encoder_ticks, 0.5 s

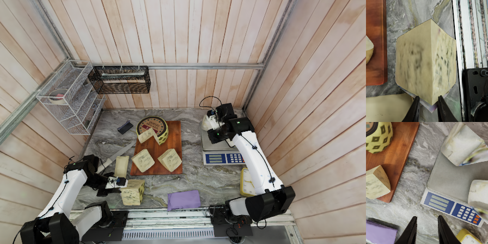R joints 13 80 88 -71 -4 -8, 308 -226 258, 42 17 -89, 36 -93 -1, 25. L joints 13 60 37 -75 30 108, 118 245 88, -2 -52 -85, -100 5 -1, 26. Camera -114 -66 890, 63 -2 -77, -2 -100 0
2191,2954,3048,1245,2004,1960,25,2197,2725,2464,1189,2394,3278,26

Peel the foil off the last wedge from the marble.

2191,2954,3048,1245,2004,1960,25,2195,2728,2470,1190,2368,3284,25
